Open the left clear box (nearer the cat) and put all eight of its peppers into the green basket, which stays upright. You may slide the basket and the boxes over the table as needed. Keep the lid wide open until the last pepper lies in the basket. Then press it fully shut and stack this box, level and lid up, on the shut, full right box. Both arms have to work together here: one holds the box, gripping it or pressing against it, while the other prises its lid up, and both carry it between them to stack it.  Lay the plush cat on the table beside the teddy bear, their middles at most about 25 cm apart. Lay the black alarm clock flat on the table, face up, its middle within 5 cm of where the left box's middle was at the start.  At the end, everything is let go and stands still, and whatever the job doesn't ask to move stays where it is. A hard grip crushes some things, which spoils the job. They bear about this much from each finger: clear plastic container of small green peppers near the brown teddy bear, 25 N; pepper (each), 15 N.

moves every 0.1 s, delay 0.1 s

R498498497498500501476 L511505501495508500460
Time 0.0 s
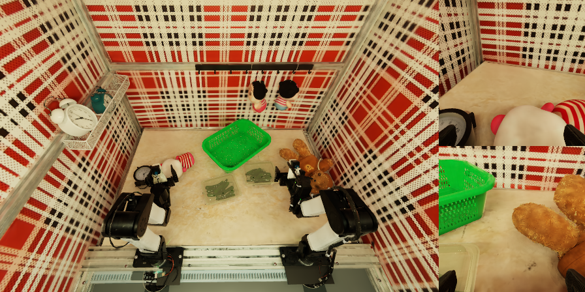C550 R585695374501524597600497500096 L428685366475507597597497525095

R495496493496500503476 L522510502490515500460
R486489486496499505488 L530509502487521501460
R477484480496497507500 L533509502485524501460
R469488472494495509500 L535511502482526502460
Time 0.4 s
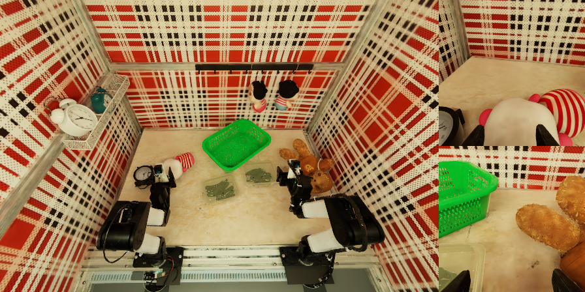C550 R582691372498525597600500502072 L433686366487513598599498514038

R467496467491494509500 L536512502480527502472
R466504465489494509500 L539514500478529503488
R467508465487494509500 L540515498477530504500
R466511464486494509500 L542515497476532505500
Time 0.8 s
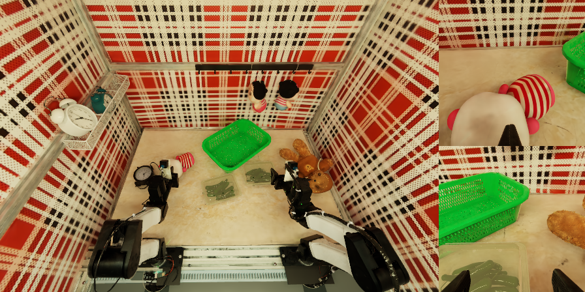C550 R569683363485525596599509513072 L443686367510528595599499489000

R466511463486494509500 L542513495476533505500
R462509462486492509500 L542512494476534506500
R459505462486491509500 L543514493475534506500
R454502463487490510500 L544516491474534507500
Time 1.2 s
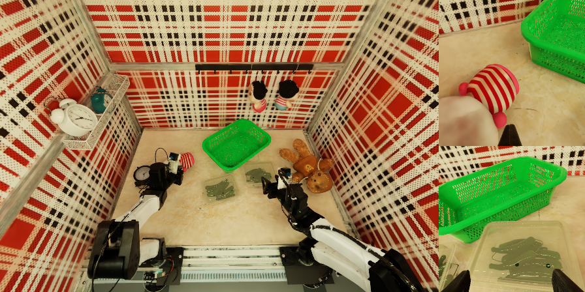C550 R555683350470532590595521524072 L454686369534548581592499461000

R450497465487489510500 L544515489474534507500
R446498467487488511500 L545512487475534508500
R443499469487488511500 L543511486475534508500
R442507474487490509500 L541511485476533508500
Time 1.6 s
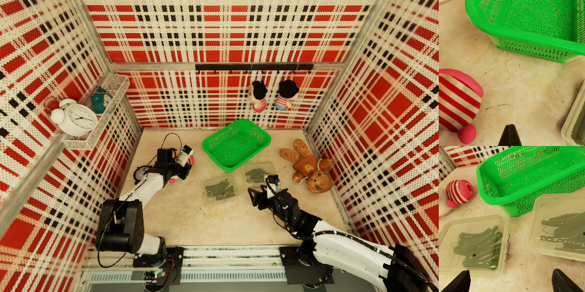C550 R536684337451540577586534538072 L465688371550567554577494436000

R440513477487491508500 L539510483476532508500
R442514483489493508500 L538510481476531508500
R443510486491494510500 L536508480476530509500
R448502492494496511500 L534506481476529508500
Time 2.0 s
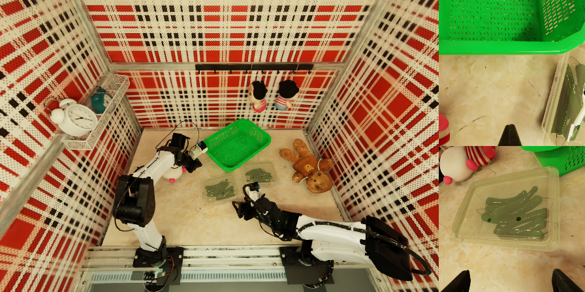C550 R519696328442554561581540542072 L478690373555580524556486418000

R453499494496496511500 L532505481476527508500
R464494497498497510500 L527505481479522506500
R472492498499498509500 L523504481481518505500
R481489500500499508500 L512503479485512503500
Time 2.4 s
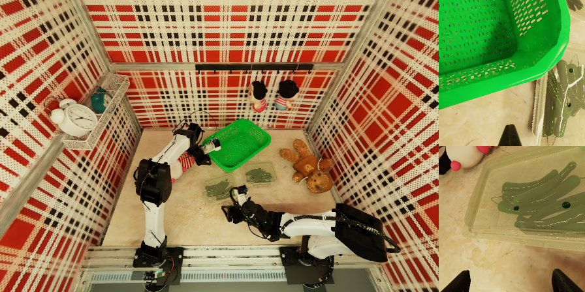C550 R508701325438556555578546542072 L488691374550586498536477410000

R485488501501499506500 L505501482489507501500
R489488501501499505500 L500501482491504500500
R490489501502499504500 L501500487493503500500
R491490501502499504500 L502500491495502499500
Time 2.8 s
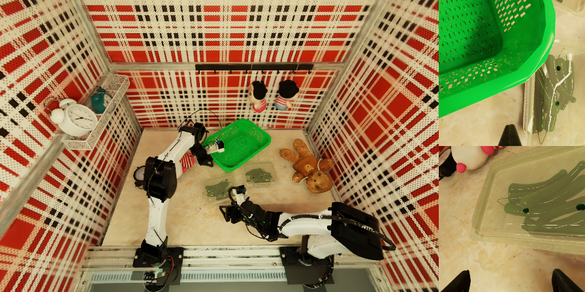C550 R506700325436554555577548542072 L490691372548587489531471409000

R491491501501499504500 L503500493496502499500
R492492500501499503500 L503501494496502499500
R495494500 L503501496497501499500
R498498499 L503500497
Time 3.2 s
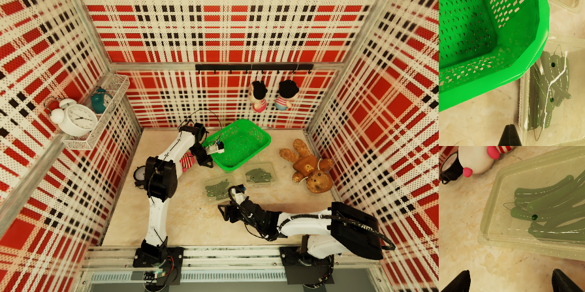C550 R504698325434552555575550543072 L490691371547587486530469410000

L503499498
L502499499
hold
hold
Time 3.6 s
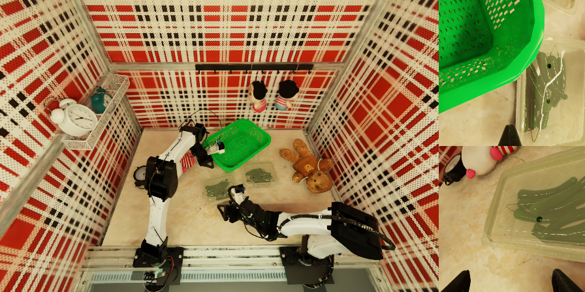C550 R503698325434551555575550544072 L491691370548586484529467410000

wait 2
R499503501500501500500 L500506503503500500500
R498504502501501502500 L501512506506500501500
R497514504 L503526502508500502500
R497523506501501501500 L504533498510501503500
R499528507 L504530498511501503500
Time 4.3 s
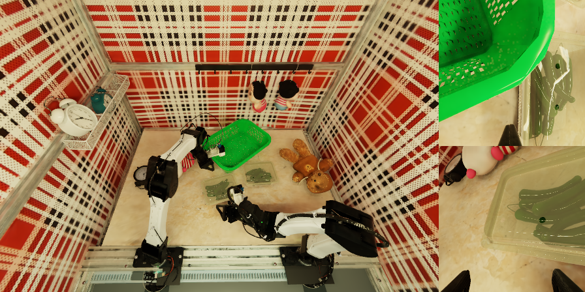C550 R501700326433550555574551544072 L491698368547587483529467410000

R501527508500501499500 L504520504513500502500
R501516511 L503511509513499500500
R501509514 L501507508511498500500
R501503514 L500500506509498501500
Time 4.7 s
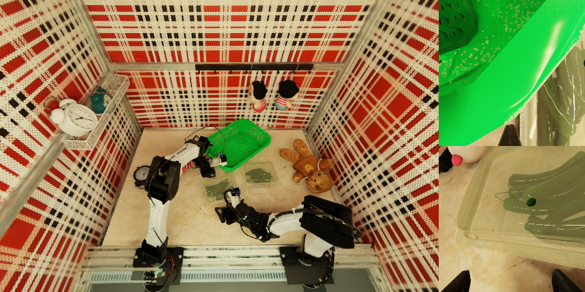C550 R500709327434552554575550543072 L493709364546588485527470409000

R501501513 L500495504508498501500
R500498512501501500500 L500491501507499501500
R500497513 L500490499506499501500
R500496512502502500500 L499491497504499501500
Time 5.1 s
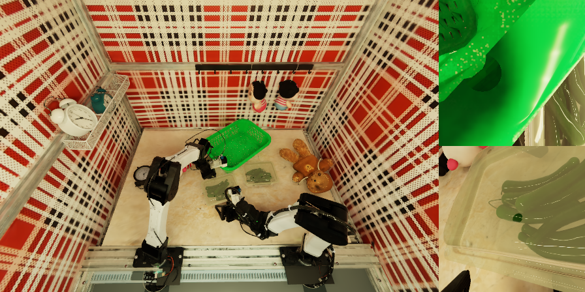C550 R500709330434551555575551542072 L494711364546588487527472408000

R502498511502503499500 L499493496502499501500
R501497509503502500500 L497494491500498501500
R500495508503502500500 L496494487500497502500
R497495502503500500500 L490495481500496502500
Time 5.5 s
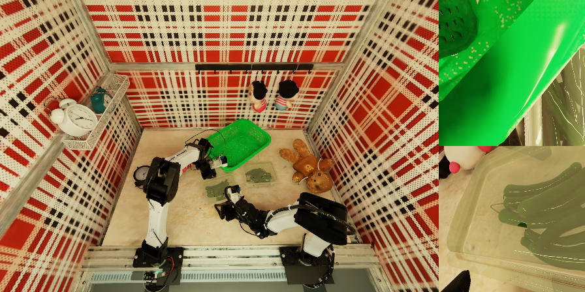C550 R500709330433551555574552543072 L494710364547588489527474407000

R495495497503499500500 L484496475498494503500
R493495493503498500500 L478496469496493506500
R492495491504498501500 L475497465495492508500
R490494489504497501500 L473497463494492510500
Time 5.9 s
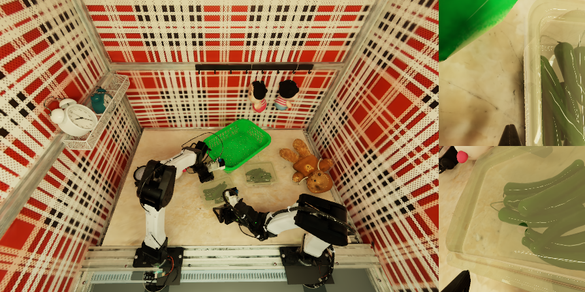C550 R497709325431551550572551547072 L490710359545589492531477408000

R490494488504497501500 L472496462493492512500
R490493489504497501500 L472496462492492513500
R490493490504497501500 L472496462491493514500
R490494492503498501500 L474497463492494514500
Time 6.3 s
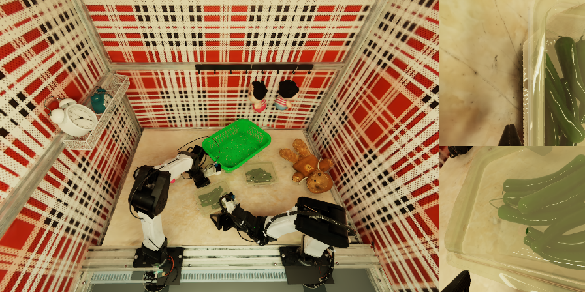C550 R494710318427552545568551552072 L484709351537592491539476411000

R491494494503498502500 L477497465492495513500
R492494498503499502500 L480497471494496511500
R494494501503500502500 L482498474494496510500
R495493504503501502500 L485498481495498510500
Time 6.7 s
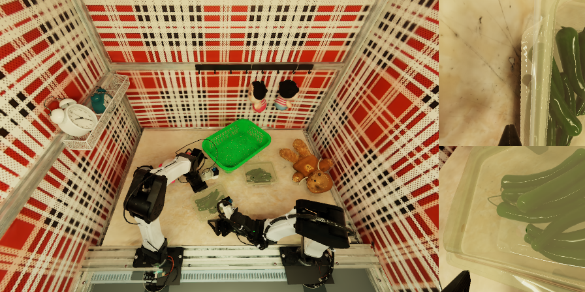C550 R491710313425552541565551556072 L479709344529595488544476414000

R496493506503502502500 L487499484495499511500
R498495503502501501500 L489498492496500511500
R500498500502501500500 L491497499497500511500
R503498501 L493498503497499511500
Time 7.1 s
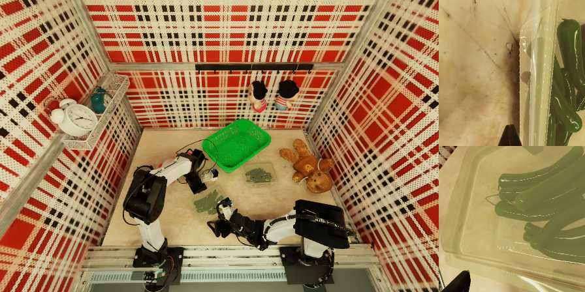C550 R491710312424552540565551557072 L477708343523596486545477414000

R507498501502500500500 L494501505497499511500
R512498504 L497501506497499511500
R516499506 L500501506497500510500
R515497507501501500500 L500501504498500509500
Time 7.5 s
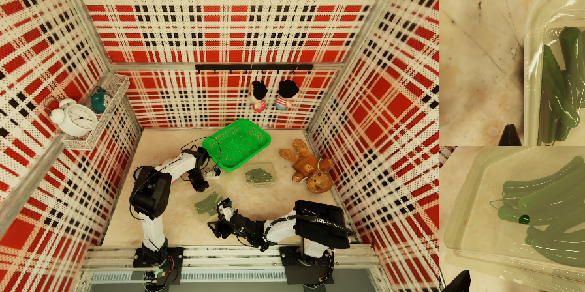C550 R492711311424552539564551558072 L479708345517597483546477414000

R511494509 L498501501498500508500
R508494507 L495501499499499507500
R507496505 L493501500499499506500
R507498503 L492501500500499506500
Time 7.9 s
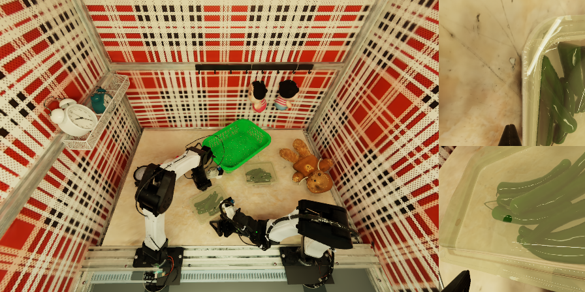C550 R494710312424552539565551557072 L481708345514597480546476414000

R506497504 L492501501500499505500
R506497504 L493501501501499505500
R506497504 L493501501501499505500
R505497503 L494501501501499504500
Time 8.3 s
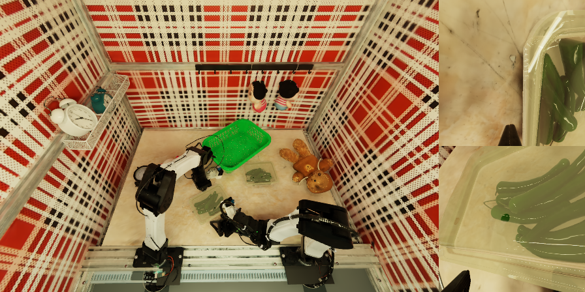C550 R494710313424552539565551557072 L480708345512597480547477415000

R503498502 L496500501
L498500500
hold
hold
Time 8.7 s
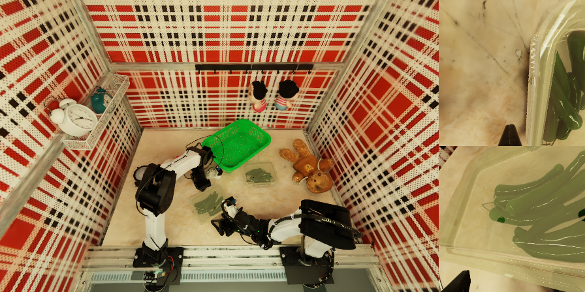C550 R495709313424551540565550557072 L479708346509598481548479415000

hold
hold
R504500504500499500500 L504500501500499499500
R508500507500497500500 L508500502500497500500
R507499507 L508499501500497499500
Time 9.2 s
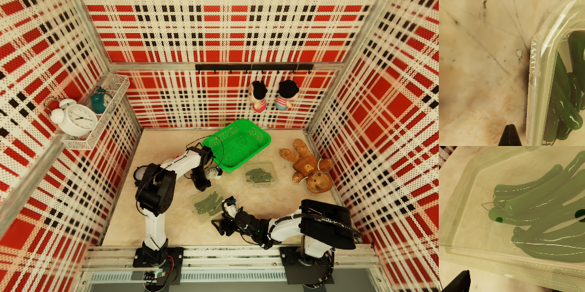C550 R496710314424552540565550558072 L479708346509598481548479415000

R501499503 L506500500
R496498500 L504500498
R496499502501499500500 L504500496
R496497505501500501500 L505500494498500498500
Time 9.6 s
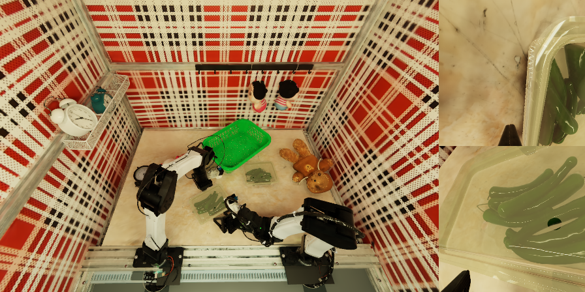C550 R498709316424552539564550559072 L480708346509598481550479416000

R495495506502501502500 L505500492497500498500
R495494507502502502500 L504499490496500498500
R494492508502503503500 L504499488495500497500
R493491508502502504500 L505499486494500497500
R492489508502502504500 L505499484493500497500
R491489506499501506500 L505499484493500497500
R491488504496500507500 L505499484493501497500
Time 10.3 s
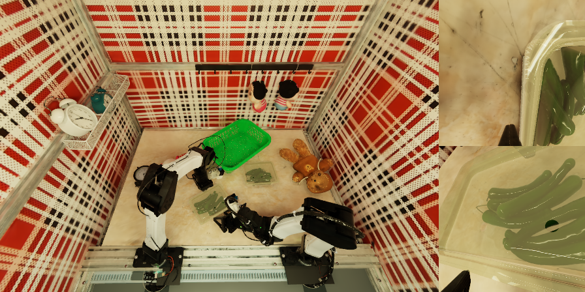C550 R498709316423551539563550559072 L481708345509598481550479416000

R490486504492499509505 L505499484493501497500
R490484504489498510505 L505499484493501497500
R491482505487497510509 L505499485493501497500
R492481506486497510506 L505499485494500497500
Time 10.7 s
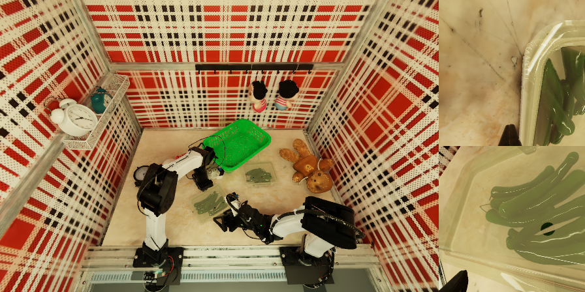C550 R498709316420551532560558555078 L481708345509598480550479416000

R492481508487497508509 L505499486494500497500
R491481510489498507506 L505500489495500497500
R490481510492499506506 L504500491496501498500
R490482511495500506500 L503501493497501498500
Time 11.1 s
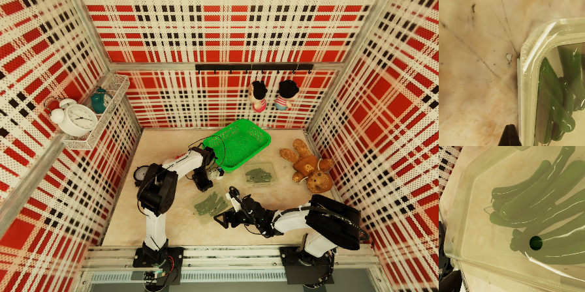C550 R499708316417552522555568548087 L481708344509597478551477417000

R490484508498499505500 L502501498500501499500
R490487506499499504500 L501502502502501500500
R490489501500497503500 L500502506503501500500
R491491498500496502500 L499502510505501500500
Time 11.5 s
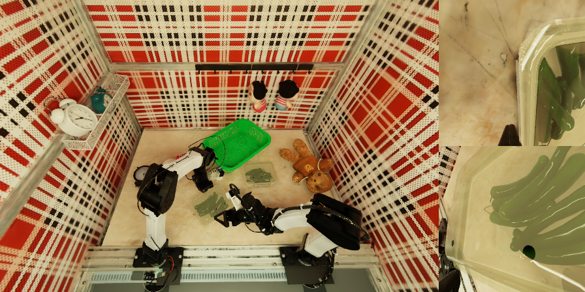C550 R499708315417553517554571545089 L481708343510597477550475417000

R496491511504502501500 L497502513505500500500
R502491525508509499500 L495502515505500501500
R505493522514518498491 L494502516505500501500
R506494517519526496491 L494502516506500501500
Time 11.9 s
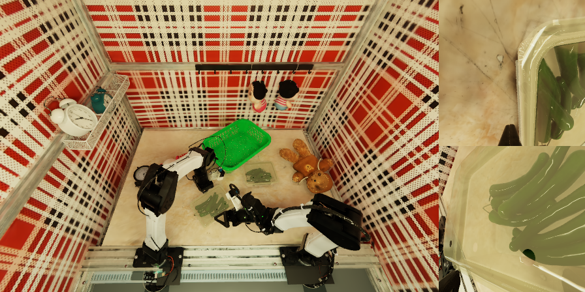C550 R499708316417554517555570545088 L482708343511597477550474417000

R508497514520535495488 L494502514505500501500
R511501512517540495493 L494502514505500502500
R511502511511544497495 L493502514505500502500
R511503510507547498500 L492502515506500503500
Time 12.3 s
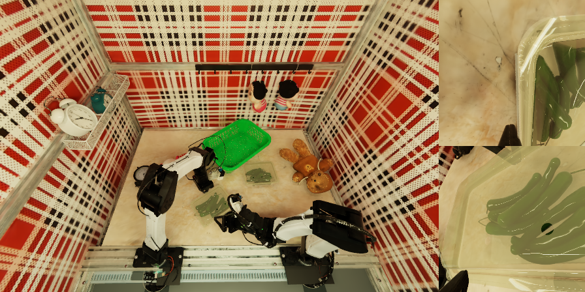C550 R499707314427552544568560542075 L482707342512596476550473417000

R506501509503546499500 L493502515506500503500
R504499507502545499500 L494502514506500503500
R507498507501540497505 L495501512505500502500
R510499505501535494505 L497500510504499501500
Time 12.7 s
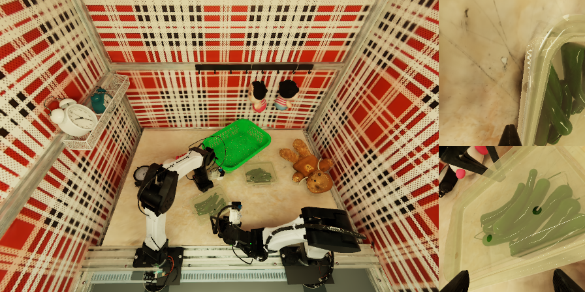C550 R495705313447550568577562516075 L482708344510597478549476416000

R512497505502527491496 L498499508503499501500
R510494505503520489500 L500499505
R513499504503513489500 L500499502
R514504502503508490500
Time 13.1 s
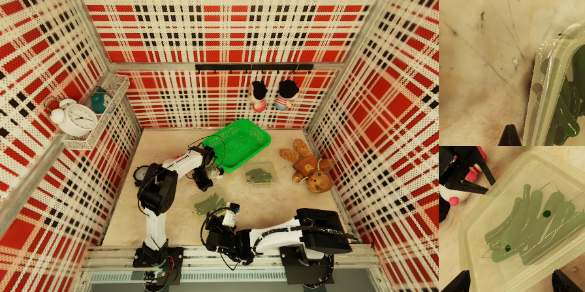C550 R493700315464551578578562496073 L481708346509598481549479416000

R514509501503505491500
R511508500503504492500
R508507500503503493500
R507506500503503493500
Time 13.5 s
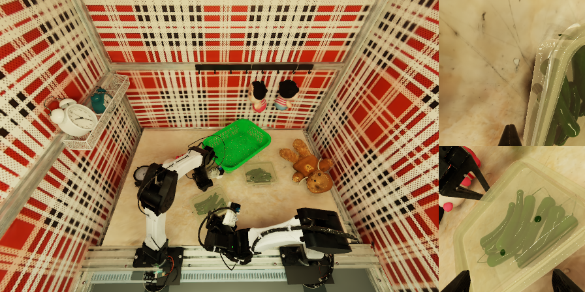C550 R495700315469552579580559493073 L481708346509598481549479416000

R505504499503502495500
R502501499502501497500
hold
hold
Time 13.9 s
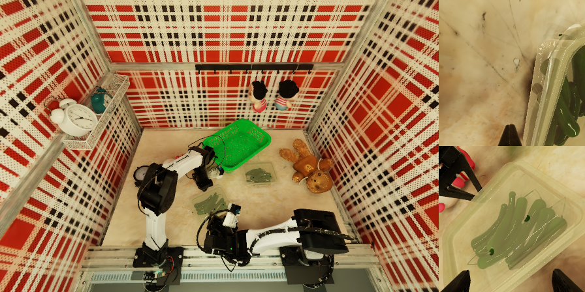C550 R496701315473552581583555493073 L481708346509598481550479416000

hold
hold
hold
R495502495499490499500
R490504490498480497500
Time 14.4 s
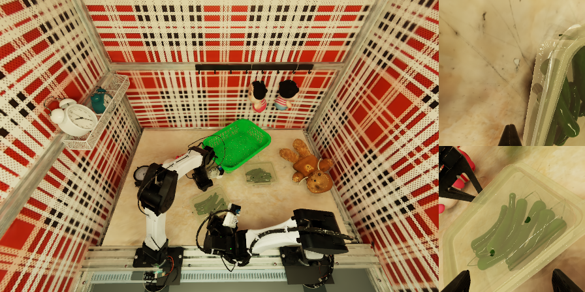C550 R496701315473551582583555493073 L481708346509598481550479416000

R492506486498470498500
R493503484498465500500
R494503482498460501500
R493503481499458501500
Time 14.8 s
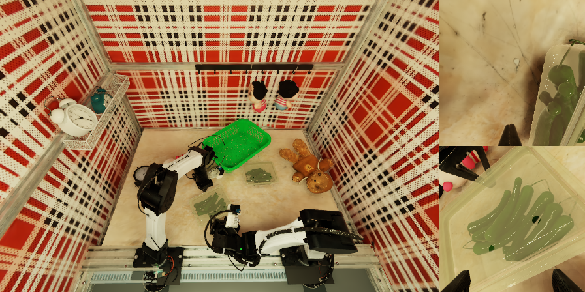C550 R497703312457552574584553512073 L481708346509598481550479416000

R493504481500458501500
R493505481501458501500 L500500500500501499500
R496509489502464500500 L501500499500503499500
R499513496503469499500 L501500498500505500500
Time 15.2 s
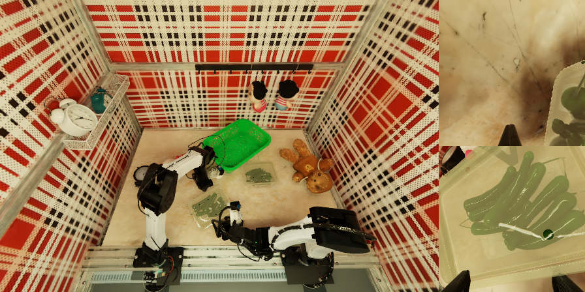C550 R497705311435551557576554537073 L481708346509598481550479416000

R499512499502477499500 L502500497500505500500
R498512501502484499500 L503500496500506500500
R497508499501488499500 L503500496500505500500
R496503499501492500500 L502500495499504500500
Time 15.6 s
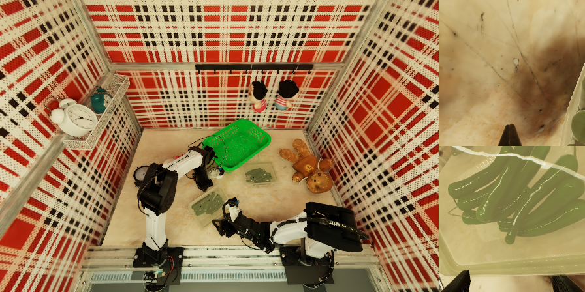C550 R497709313428552546569552550073 L481708346509598481548479415000

R496498499500493502500 L503500494499503500500
R496496500500495503500 L503500493499503500500
R495495502500496503500 L504500492499503500500
R495494504501497504500 L505500490499503499500
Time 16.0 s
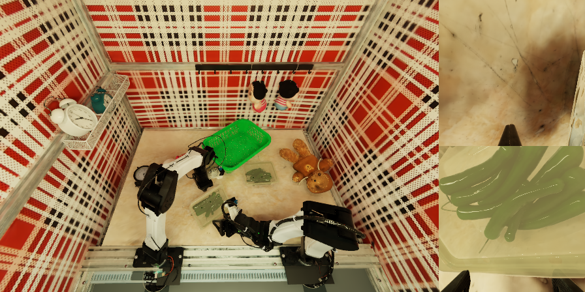C550 R497710313428554544569550552073 L481708346509598481547479414000

R494491505501498504500 L504500488498503499500
R493488506502498505500 L504499486497503499500
R493486506502499506500 L505498486496502498500
R493486506503499506500 L505497485496502498500
